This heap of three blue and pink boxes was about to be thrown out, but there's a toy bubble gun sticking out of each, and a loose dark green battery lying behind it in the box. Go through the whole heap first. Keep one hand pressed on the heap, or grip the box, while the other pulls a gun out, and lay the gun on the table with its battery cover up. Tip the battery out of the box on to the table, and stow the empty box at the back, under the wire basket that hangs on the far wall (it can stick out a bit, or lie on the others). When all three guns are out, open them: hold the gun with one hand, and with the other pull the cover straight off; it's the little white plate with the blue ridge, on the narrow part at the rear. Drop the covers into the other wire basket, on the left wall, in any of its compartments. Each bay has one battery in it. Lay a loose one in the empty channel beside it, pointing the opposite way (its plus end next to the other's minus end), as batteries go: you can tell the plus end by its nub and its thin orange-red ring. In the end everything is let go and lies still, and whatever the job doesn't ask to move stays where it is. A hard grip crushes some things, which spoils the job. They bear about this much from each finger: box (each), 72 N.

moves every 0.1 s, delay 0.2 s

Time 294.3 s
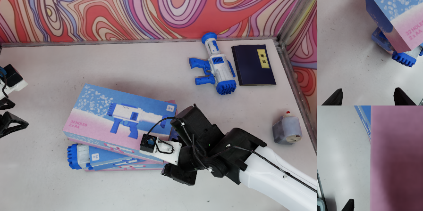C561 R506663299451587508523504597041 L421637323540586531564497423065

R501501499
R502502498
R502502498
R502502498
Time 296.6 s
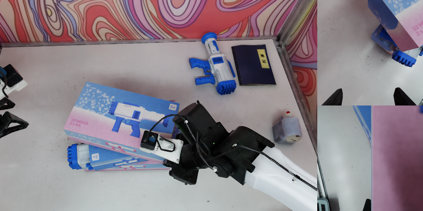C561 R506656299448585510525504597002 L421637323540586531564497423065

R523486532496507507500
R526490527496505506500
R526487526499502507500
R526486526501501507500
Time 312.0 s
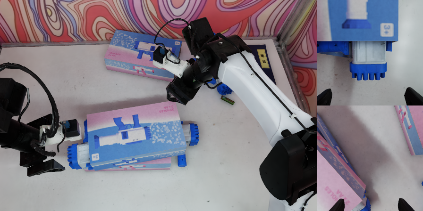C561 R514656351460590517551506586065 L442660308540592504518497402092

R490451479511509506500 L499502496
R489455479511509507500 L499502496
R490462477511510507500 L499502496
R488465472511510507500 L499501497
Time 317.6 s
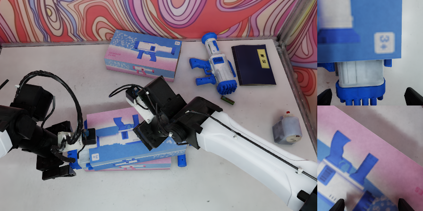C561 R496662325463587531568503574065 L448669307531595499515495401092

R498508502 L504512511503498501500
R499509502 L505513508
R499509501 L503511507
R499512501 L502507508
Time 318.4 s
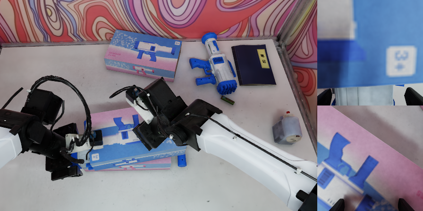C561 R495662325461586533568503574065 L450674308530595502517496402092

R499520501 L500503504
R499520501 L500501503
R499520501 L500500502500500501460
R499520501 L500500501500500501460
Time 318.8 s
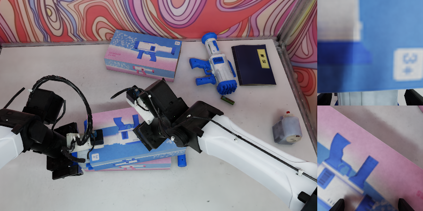C561 R495662325460585534567503574065 L450675309530596502518497402092

R499520501 L500500500500500500460
R499520501 L500499501500500500460
R499520501 L500499501500500500460
R499520501 L500499501500500500460
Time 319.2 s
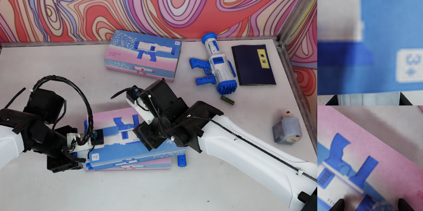C561 R495662325460585534567503574065 L450675309529596502518497402059

R499520501
R499520501
R499520501
R499520501
R499520501
R499520501
R499520501
R499520501
R499520501 L496498500
R499520501 L492497500
R499520501 L478497497
R499520501 L464496494
R499520501 L466496493
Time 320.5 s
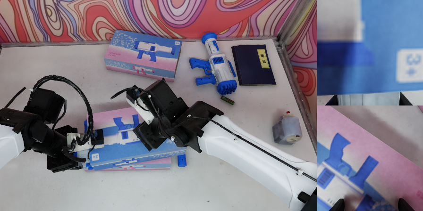C561 R495662325460585534567503574065 L450675309529596502517497402059

R500521500 L463496491501501499490
R502521498497500497500 L461495490
R503521498497500497500 L461495489502501498490
R504520496497500497500 L460492486503500499490
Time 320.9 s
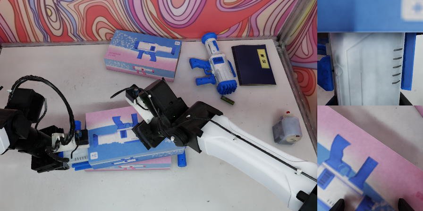C561 R494662326458584535568503574065 L439675309529596500517495402059

R505520495496499496500 L462490484503500499490
R505520494496499496500 L467489484503499499490
R506521494496499495500 L476484475502494501490
R506520494496499495500 L485479467502491503490
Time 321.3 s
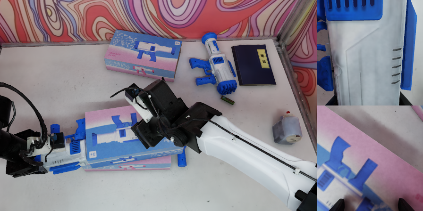C561 R493662327457583536568503573065 L424675306528596501521495402058

R506520494496499495500 L493478465501491502490
R506520493495499495500 L495477460498488502490
R506520494495499495500 L496479459496484502490
R506520493495499495500 L498483463497485501490
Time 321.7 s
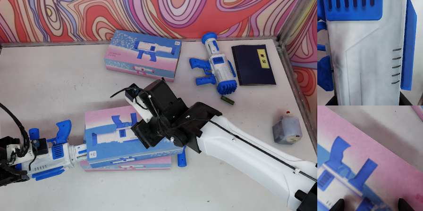C561 R493662327457583536568503573065 L416669299520598506530499405058

R506520493495499495500 L498481461497483502490
R506521494496499495500 L497480459496481502490
R506521494496499495500 L498483464496483501490
R506520494495499495500 L494475471499485500490
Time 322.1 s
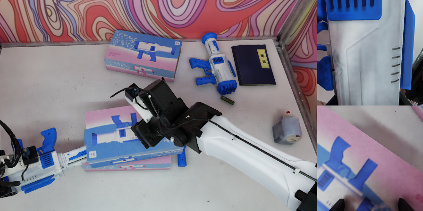C561 R493662327457583536568503573065 L412664289513599505544499410058

R506521493495499495500 L491467478502486500490
R506520493495499495500 L493470488504490499490
R507520493495499495500 L498468507509495499490
R507521493495499495500 L503470522511500498490
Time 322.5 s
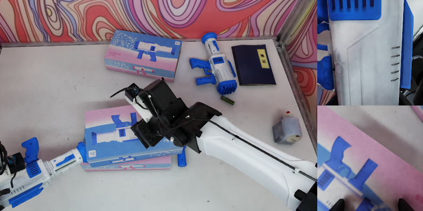C561 R493662328457583537568503573065 L408658280508600502559497419058

R507520493495499495500 L504467532512501498490
R507521493495499495500 L505474529511500498490
R508505493495499495500 L505469538514501498490
R508488493495499495500 L505463548517501497490
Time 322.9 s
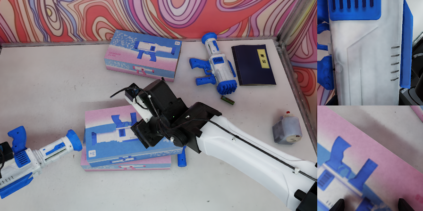C561 R493662328457583537568503573065 L405650285505600507561503420058

R517483494497496497500 L507462557518504497490
R526478496500493499500 L511467558518505496490
R531474500504490504500 L515473555517507495490
R523472498505491505500 L514479540514505495490
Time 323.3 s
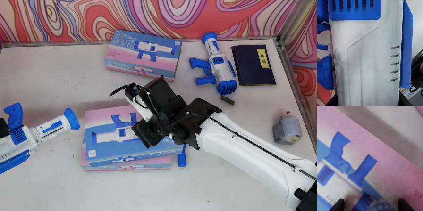C561 R495662327460585533567503574065 L404642297503599514558510419058

R522474497507488508500 L515481542514506494490
R522481497507486509500 L518482546514509494490
R528486497507484510500 L521482554514512493490
R520482501508487510500 L519483546514510493490
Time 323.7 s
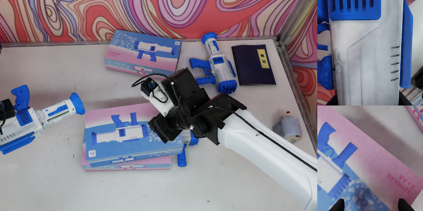C561 R505659328457584533563503577065 L406640308505598517553512416058

R515478501510485511500 L520482546514511493490
R515477501511483513500 L521481546514512493490
R521479500511481514500 L525480553514515493490
R517480501510485512500 L523483543513512492490
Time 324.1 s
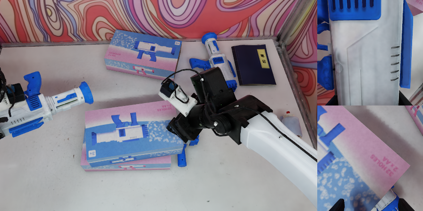C561 R515659329449581530556505582065 L409640319508598518546512412058

R512479498510484511500 L524486542512513492490
R511479496510483512500 L524487542512514491490
R517480496510482513500 L527487549512516491490
R515482496508486511500 L526487539511514490490
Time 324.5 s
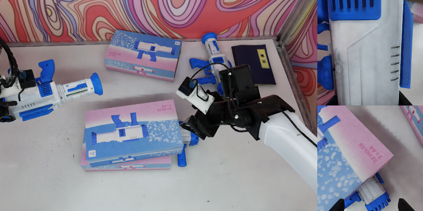C561 R523659332440575528548505588065 L412641331512598518537513408058

R509484493507486510500 L527494534509514490490
R506487490505486509500 L528499531507515489490
R509488491504486509500 L531504535507516489490
R508490493502489508500 L529501528507514489490
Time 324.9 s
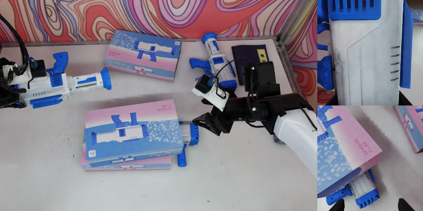C561 R530656333432569527540503592065 L416644342517597517527512404058

R504489494502490508500 L529506523505513489490
R501486495503490508500 L528507521505513489490
R502484496504491508500 L530511523505514488490
R502485496503493507500 L527507519505512489490
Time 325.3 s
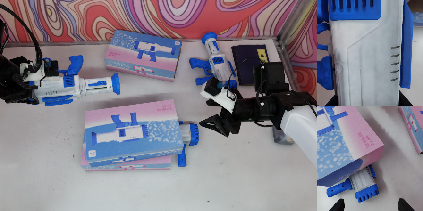C561 R534657333428566522533504594065 L421653348521597510516507402058

R498485495502494506500 L528509519504512489490
R495485495502495505500 L529509520504512489490
R495486496502496505500 L531513522503513488490
R496486496501497505500 L528507517503511488490
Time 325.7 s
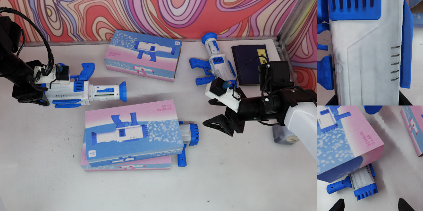C561 R536657333426564521529503596065 L425663352523597504507502400058

R496487496501497505500 L529510515501512488490
R497488497501498504500 L529510515501512488490
R498492498501499503500 L531514517500513488490
R499495498 L529507509499510488490
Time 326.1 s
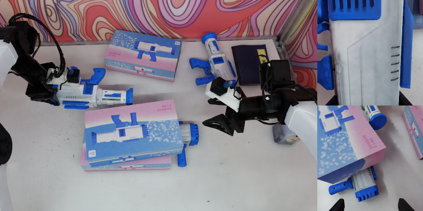C561 R535655332424562519527503596065 L429673358525597498497499400058

R500496499 L528509505498509489490
R500497499 L525506503498508490490
R500497500 L524504505499508491490
R500497500 L522505505500506493490
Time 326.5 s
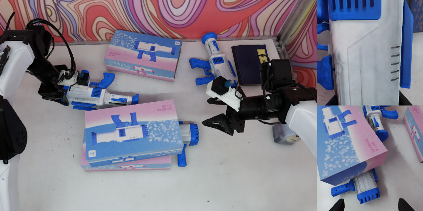C561 R535654332422560518526504597065 L432683363525596494489496401058

R500498500 L519503501500504494490
L515499499500503495490
L512498500501502497490
L510497499500502497490
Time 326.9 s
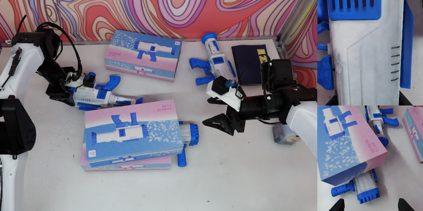C561 R535653332422560519526503597065 L436689365526596492484496401059

L509497499500502497490
L508497498500502497490
L508496498500501497490
L508496498500501497490
